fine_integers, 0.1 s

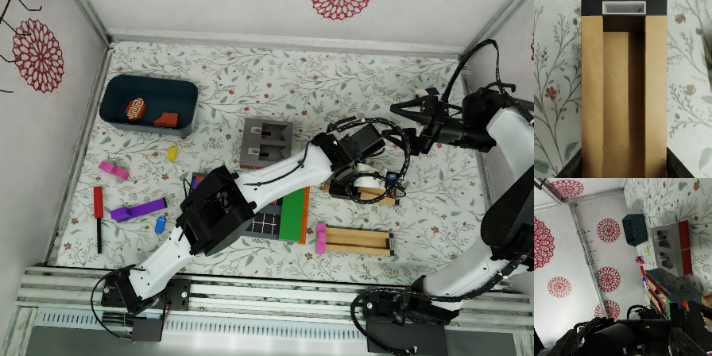R 382 -232 207, 22 96 -17, -24 -12 -96, 74. L 283 -185 55, 2 -47 -88, -98 17 -11, 56. Camera 25 37 800, 34 0 -94, 5 -100 2
38174,-23236,20659,-17013,3755,-139,7450,28342,-18518,5490,17687,-21644,5519,5581

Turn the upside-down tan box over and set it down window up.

38179,-23237,20666,-17014,3751,-143,7480,26548,-17634,3986,17860,-21397,4000,3886
